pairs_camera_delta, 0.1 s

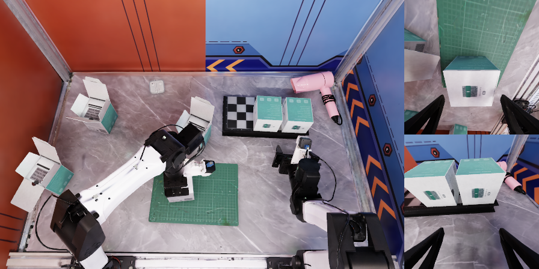R 314 56 949, 9 -63 77, 99 11 -3, 94. L -75 138 849, 3 45 89, 11 89 -45, 93. Camera 950, -1 -44 -90

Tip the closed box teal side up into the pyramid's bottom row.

R: position x=+0 y=+0 z=+0 rotation rx=+0.1 ry=+0.0 rz=+0.0 | L: position x=+1 y=+2 z=+6 rotation rx=-1.1 ry=-0.6 rz=+0.3 grip=+1
